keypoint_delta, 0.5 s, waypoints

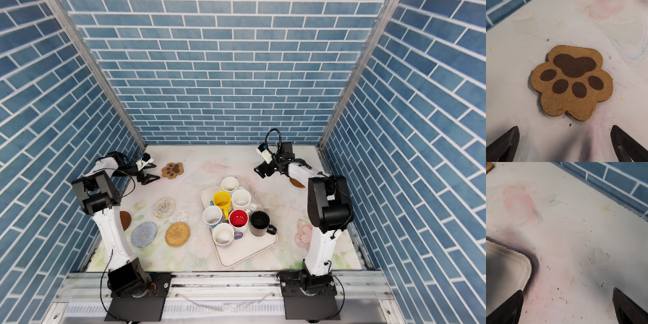R 101 692 551, -54 66 52, 70 1 71, 86. L -479 769 564, 70 60 39, 50 -1 -87, 92. Camera 801, 1 77 64, 100 -1 0

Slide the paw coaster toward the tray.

R500500500497500497503500503 L504503501502501497497498505
